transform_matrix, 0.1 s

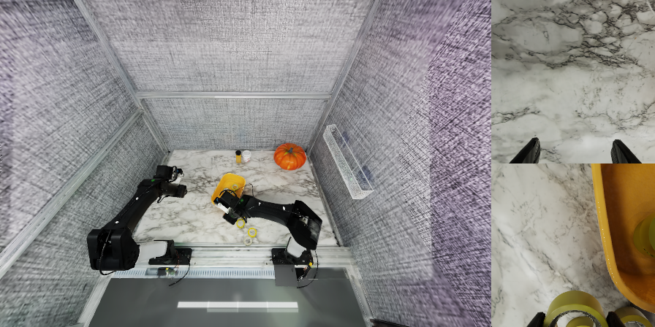R 182 14 81, 18 33 -93, 87 -50 0, 42. L 296 294 138, 40 -6 -91, -14 -99 0, 56. Camera -123 -70 878, 65 0 -76, 0 -100 0
right matrix: 0.461 0.868 0.185 0.182 0.804 -0.497 0.326 0.014 0.374 -0.002 -0.927 0.081; gripper: 0.042
left matrix: 0.905 -0.140 0.402 0.296 -0.127 -0.990 -0.059 0.294 0.406 0.002 -0.914 0.138; gripper: 0.056

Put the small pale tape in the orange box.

right matrix: 0.415 0.896 0.160 0.218 0.839 -0.445 0.315 0.029 0.353 0.003 -0.936 0.130; gripper: 0.029
left matrix: 0.905 -0.142 0.401 0.295 -0.129 -0.990 -0.059 0.294 0.406 0.001 -0.914 0.138
